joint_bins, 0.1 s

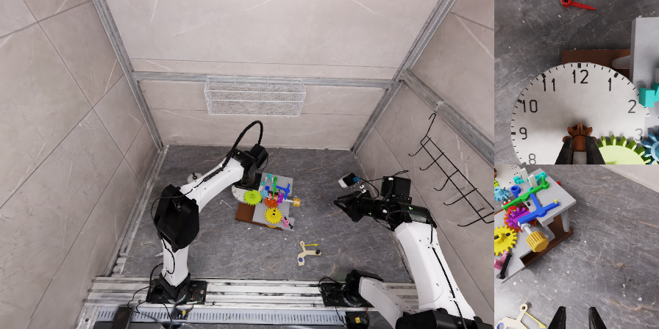R joints -12 56 52 -51 -34 -39, 259 -264 222, 59 45 -67, 61 -79 1, 20. L joints -37 108 97 -62 -8 -23, 357 67 166, 32 -6 -94, -23 -97 -2, 12. Camera -119 83 849, 65 -1 -76, 1 -100 3

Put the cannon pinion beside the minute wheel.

128 128 128 128 128 128 53 128 128 127 129 128 128 0
